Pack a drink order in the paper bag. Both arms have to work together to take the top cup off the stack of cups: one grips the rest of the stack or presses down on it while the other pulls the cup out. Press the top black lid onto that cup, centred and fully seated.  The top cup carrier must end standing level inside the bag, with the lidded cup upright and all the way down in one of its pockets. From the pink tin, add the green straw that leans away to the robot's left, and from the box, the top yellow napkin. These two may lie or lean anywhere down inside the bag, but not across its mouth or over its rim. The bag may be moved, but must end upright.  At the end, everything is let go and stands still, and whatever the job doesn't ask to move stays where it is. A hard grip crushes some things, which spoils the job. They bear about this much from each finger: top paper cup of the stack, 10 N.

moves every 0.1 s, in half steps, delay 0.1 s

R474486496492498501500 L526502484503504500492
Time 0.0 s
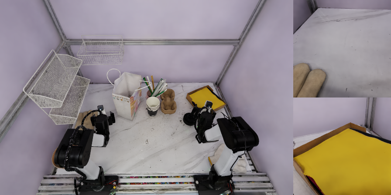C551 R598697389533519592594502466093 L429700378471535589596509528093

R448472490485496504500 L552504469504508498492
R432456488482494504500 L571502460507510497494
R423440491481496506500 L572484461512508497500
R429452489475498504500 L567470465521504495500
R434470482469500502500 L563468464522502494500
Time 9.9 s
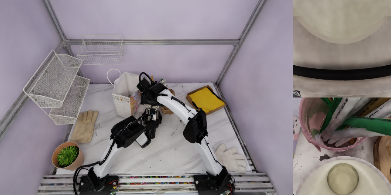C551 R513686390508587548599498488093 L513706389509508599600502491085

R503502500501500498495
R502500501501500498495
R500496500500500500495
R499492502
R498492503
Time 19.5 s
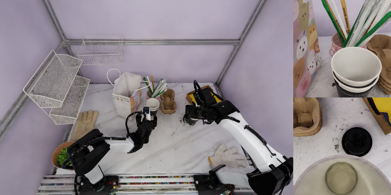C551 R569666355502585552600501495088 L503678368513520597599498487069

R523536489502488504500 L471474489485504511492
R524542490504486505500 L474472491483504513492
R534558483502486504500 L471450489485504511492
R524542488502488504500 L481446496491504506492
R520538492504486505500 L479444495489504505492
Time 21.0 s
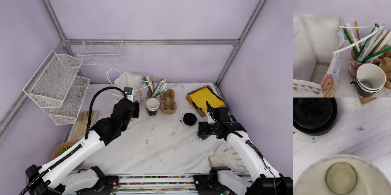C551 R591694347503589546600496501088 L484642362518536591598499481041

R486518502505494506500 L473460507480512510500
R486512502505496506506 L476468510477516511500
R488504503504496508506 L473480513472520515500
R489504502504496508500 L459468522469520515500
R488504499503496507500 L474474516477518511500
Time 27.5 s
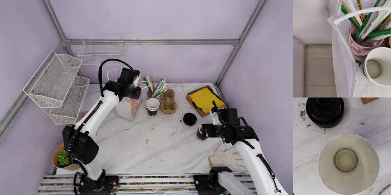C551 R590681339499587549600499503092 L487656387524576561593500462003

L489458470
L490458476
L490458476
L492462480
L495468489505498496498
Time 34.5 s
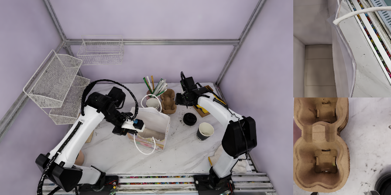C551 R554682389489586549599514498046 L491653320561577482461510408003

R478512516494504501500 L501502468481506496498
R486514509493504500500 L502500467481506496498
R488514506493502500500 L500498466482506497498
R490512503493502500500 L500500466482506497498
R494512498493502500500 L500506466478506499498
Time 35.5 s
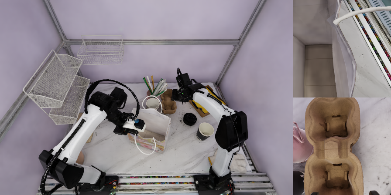C551 R550682395488586550599516496046 L492656320560577479460507409003

R500512490494500498500 L497506463478504499498
R500510493 L496506465478504499498
R502508494 L496504465478504499498
R500506497 L496504468480504500498
L496500475484502501498
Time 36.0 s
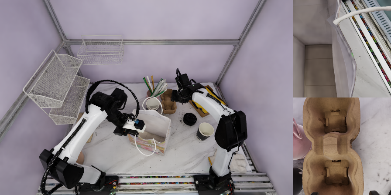C551 R549683394488587548599516496046 L492656319561576476459504409003

L496500482490502500498
L498498489
L499498492
L499498492
L499498492
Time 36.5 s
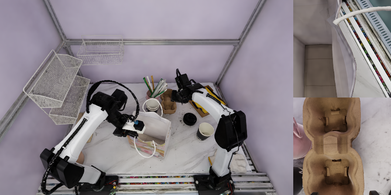C551 R549683394488587548599516496046 L491656317560575473458501409003

L500498493
L499498494
L498500496
hold
hold
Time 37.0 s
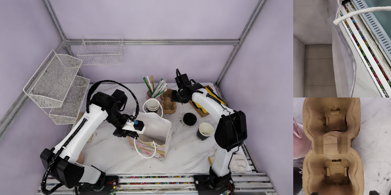C551 R549683394488587547599515496046 L492656316561574471457500409003

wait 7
L497502500500498503528
L497502500500498503528
L497502500502500501520
hold
hold
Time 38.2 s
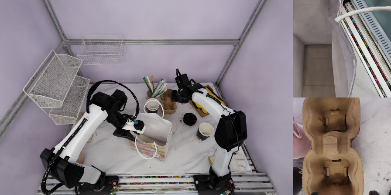C551 R549683394489587548599515496046 L492656316561574471459498409030

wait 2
L491480506519500494500
L485458511533500489500
L479432515546496481500
L476412522554492477500
L477400532549484476500
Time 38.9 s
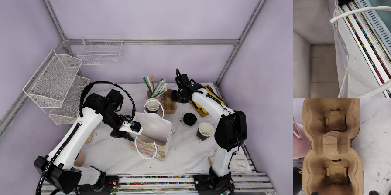C551 R549683394489587548599515496046 L490653315563574477459506409030

L480398538545478476500
L490422542520470480500
L500446542498466482500
L510460544483462483500
L515464548477460481500
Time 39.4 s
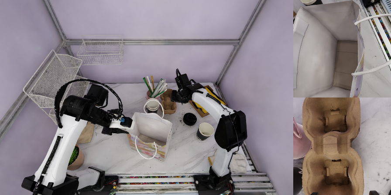C551 R549683394489587548599515496046 L484639319571571500477524406030

L517462552477460481500
L517460552482464480500
L515458551487468481500
L515460551491470481500
L515460551494472481500
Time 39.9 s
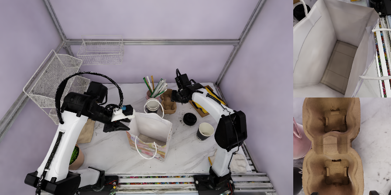C551 R549683394489587548599515496046 L484638322572570502497505400030

L515462551494472481500
L515462548500478483500
L516462543507486483500
L516464539513492485500
L515466538515496486500
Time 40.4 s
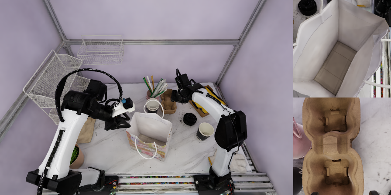C551 R549683394489587548599515496046 L484637325573568504513492401030

L513466537518498486500
L514466535519498487500
L512472531518498488500
L510480524516500492500
L507486517512500494500
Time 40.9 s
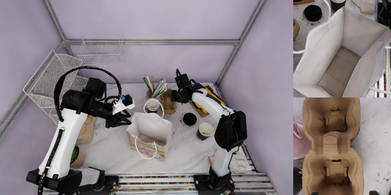C551 R549683394489587548599515496046 L485635328575566507514494401030

L503492512507500497500
L501496506
hold
hold
L498504499
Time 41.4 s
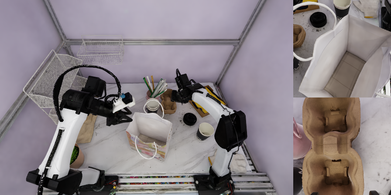C551 R549683394489587548599515496046 L486632330577563510514499401030

L498504499
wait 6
R494518523494498505500 L494490525502492497500
R486536544490496510500 L490478552506482492500
R479548564485494514500 L487464572508476489500
R474542560486494512500 L489476583512472484500
R475528548487492511500 L490494589514472481500
R475518531490492507500 L492508583514474481500
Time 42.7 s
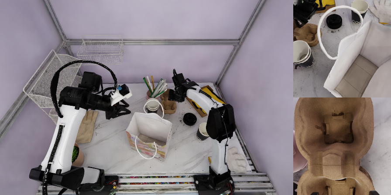C551 R546694404485590541598518495046 L483631340577560522527499404030

R478510516490494503500 L492518583516474482500
R481512506490494497500 L494514584521474481500
R481512499490494493500 L492512586524472480500
R485504494492496494500 L490512589524470480500
R491498489494496495500 L488510595526470482500
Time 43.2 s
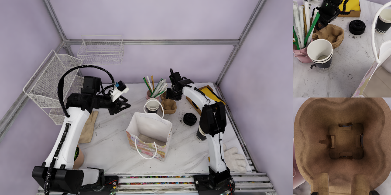C551 R543698409484591537598519496046 L481639353577554535543497410030

R500492490 L485510595527468483500
R504488495 L483508599529466484500
R502488497 L480510599528464485500
R502486497 L479506601528464485500
R502490497 L477510604528464485500
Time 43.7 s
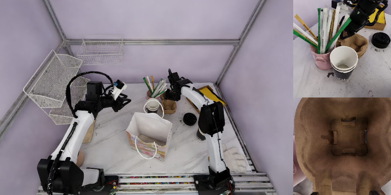C551 R542699408485592535598518497046 L478648369574542552559497419030

R502496497 L476516606525462486500
L476516598525464486500
L479498576524470490500
L482490566524474490500
L484484557525476493500
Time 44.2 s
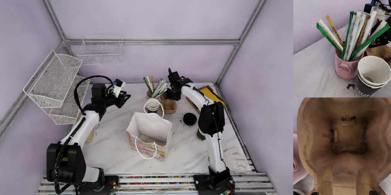C551 R542698407485593534599517497046 L476656384566534567572496431030

L486492554522478494500
L489498546516480494500
L489496539515484496500
L491492533515486496500
L492492529515486496500
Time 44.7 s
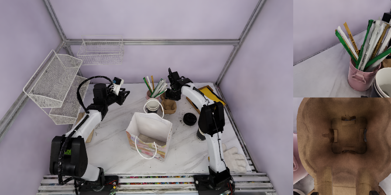C551 R542698407485593534599517497046 L473658391561529574578496437030

L494496525514486498500
L494498525514488498500
L492496524514488498500
L494494518513490499500
L496490512510492500500
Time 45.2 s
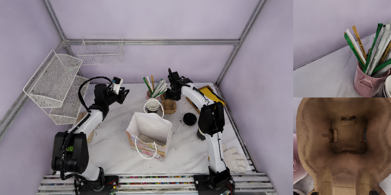C551 R542698407485593534599517497046 L472659396558526578581496441030

L497488508510494500500
L498488506510494500500
L498488506512494501500
L500488507512494501500
L501490506509496501500
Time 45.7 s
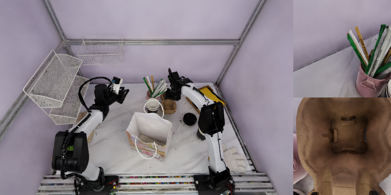C551 R542698407485593534599517497046 L472659396556525579582496443030

L502490504507498500500
L500492503
hold
hold
hold
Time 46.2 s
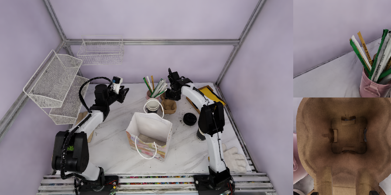C551 R542698407485593534599517497046 L472657397555521581583499444030

L501504498
L501504498
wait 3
R497508500501498496500
R494518501501498488500
R496522502501498488500
R497524500500498490500
R498520499499498492500
R503516500500498493500
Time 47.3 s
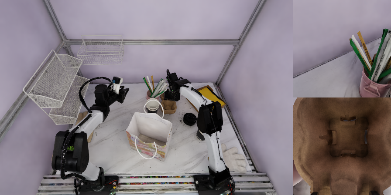C551 R542701408488593534599514498046 L472658397555522581583499444030

R501512498500498493500
R501510498500498493500
R501512496499500494495
R501510496499500494495
R499510494498500496490
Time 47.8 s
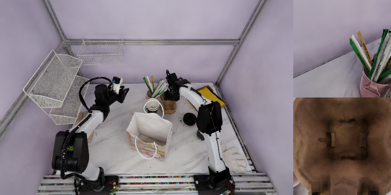C551 R542702409489593535599512498042 L472658397555522581583499444030

R499508494498498496490
R497508493498498496490
R499506494498498499490
R499506494498500499490
R499506494498500499490
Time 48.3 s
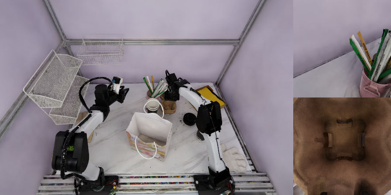C551 R542702409491593535599511498030 L472658397555522581583499444030

R499504494498500499495
R501506496497500500495
R502500497499500502495
R502494497500500500505
R504484498500500503500
R506476499503500507500
R509468501503500510500
R512460501505500511500
R513448502505500514500
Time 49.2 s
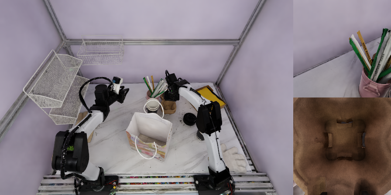C551 R542702409491593535599511498029 L472658397555522581583499444030

R510440503506498516500
R513430502507498517500
R515420503510498520500
R518408503512500521500
R519402504513500519500
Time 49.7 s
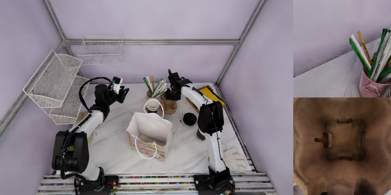C551 R543701409485593534599516499029 L472658397555522581583499444030

R520394507516500519500
R521392505517498517500
R525382503521498515500
R528372503525498513500
R522388501522498511500
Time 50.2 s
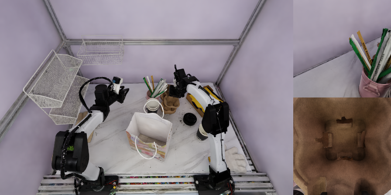C551 R547691410478590539597524499029 L472658397555522581583499444030

R514412498517498507500
R507438497511498505500
R507452497509498504500
R507452497508498506500
R506452499508500506500
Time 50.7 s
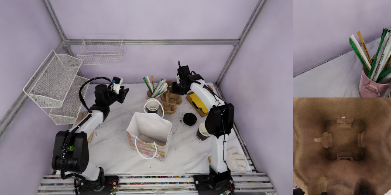C551 R548685411476587543597526501029 L472658397555522581583499444030

R504454498508500506500
R504456501509500504500
R503468502508500503500
R500486503
hold
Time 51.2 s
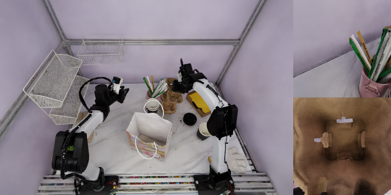C551 R549678410474585546596528502029 L472658397555522581583499444030

R499506504
R499506504
R499506504
R499506504
R500508503
R499508502
R500508503
R500508503
R499508502
R511494478495500496500
R521480454492502494500
R534468429487502491500
R532468432489502492500
R522442412496490492500
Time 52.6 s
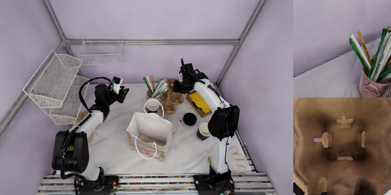C551 R550677406475586544596527502029 L472658397555522581583499444030

R507432394501478491500
R496422372504466491500
R487410365509460491500
R473408362510454493500
R469420362509450491500
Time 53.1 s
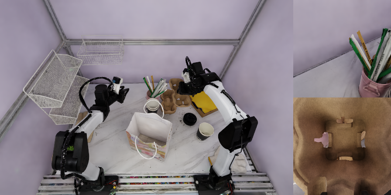C551 R552660389472584546596523517029 L472658397555522581583499444030

R472430364506450492500
R475438364504452491500
R476438362503452490500
R476432362504452491500
R478422363506452492500
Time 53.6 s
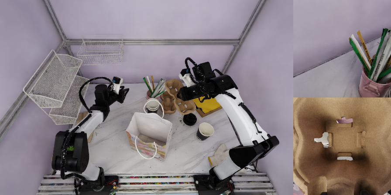C551 R546643367461581544587517546029 L472658397555522581583499444030

R479418362507452493500
R477426365509452491500
R475436371507450490500
R457472410504452488500
R440504450501456488500
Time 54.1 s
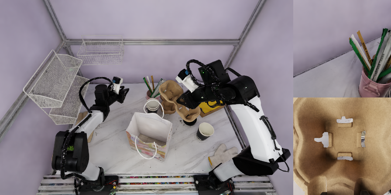C551 R539624346449576541569507572029 L472658397555522581583499444030

R436534483498464486500
R429550486492470484500
R425538471494474488500
R421526456496474492500
R446512469499484494500
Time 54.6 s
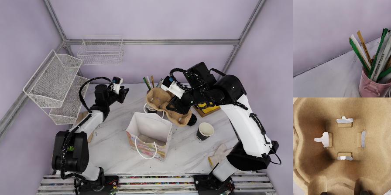C551 R525627339446579528550504587029 L472658397555522581583499444030

R451512472499488494500
R446516469497490493500
R432522454497486490500
R449524465496490492500
R460546476492494484500
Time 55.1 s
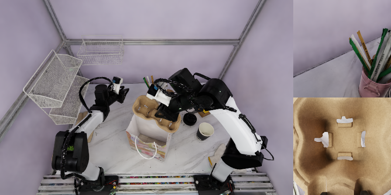C551 R512628331443580520536502593029 L472658397555522581583499444030

R470564481490496476500
R477560488491498479500
R487578491488500472500
R506588499487504471500
R511602498488504469500
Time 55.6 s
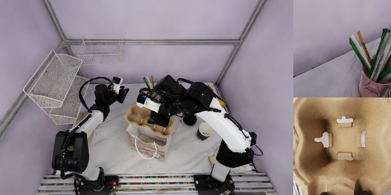C551 R507636328450585515532502595029 L472658397555522581583499444030

R510610497489502470500
R507572497496502482500
R505556496499502487500
R506554495501500491500
R509560491500500490500
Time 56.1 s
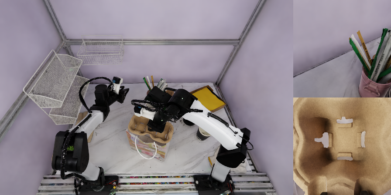C551 R508653328465593508534504594029 L472658397555522581583499444030

R507572493497500488500
R504576495498500489500
R505578494498500489500
R505582494500500490500
R504580495501500491500
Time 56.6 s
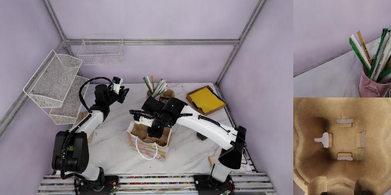C551 R509671328473596505534505594029 L472658397555522581583499444030

R504578495501500491500
R504578495502500494500
R502582497502500494500
R504586495500500493500
R501586496500500493500
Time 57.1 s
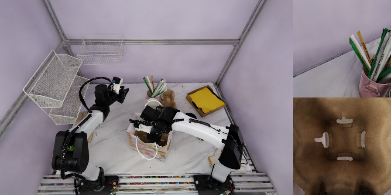C551 R509687328477597504534504594029 L472658397555522581583499444030

R500594497500500493500
R501582496499500492500
R501578496499500492500
R499568494499500494500
R502568494499500494500
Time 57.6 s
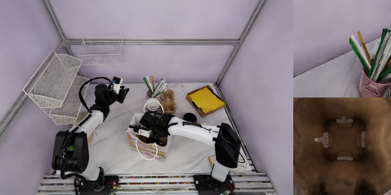C551 R508699328477597505533503594029 L472658397555522581583499444030

R503570492497500490500
R506556492497500490514
R510540490497500490512
R514528488497500490507
R518524486497500490500
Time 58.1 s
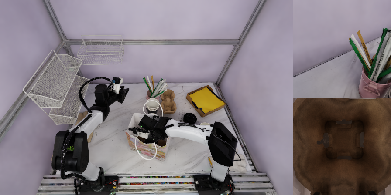C551 R506706330476597505533503594041 L472658397555522581583499444030

R519524484495502489500
R520526482495502489500
R519522484495500489500
R515516489496502492500
R510480497497502493500
